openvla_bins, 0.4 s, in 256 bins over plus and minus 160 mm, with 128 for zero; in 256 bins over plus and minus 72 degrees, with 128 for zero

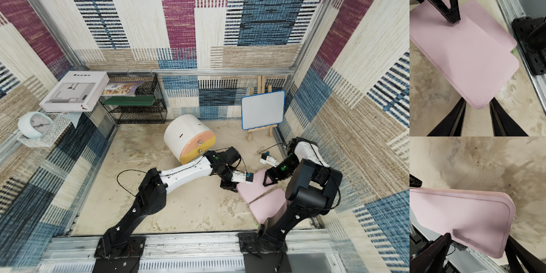R 324 220 735, -37 72 59, 80 -7 60, 88. L 154 244 728, 54 68 50, -28 70 -66, 37. Camera 800, -1 -63 -78

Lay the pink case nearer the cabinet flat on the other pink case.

161 164 102 127 134 137 251 163 155 108 128 136 137 99
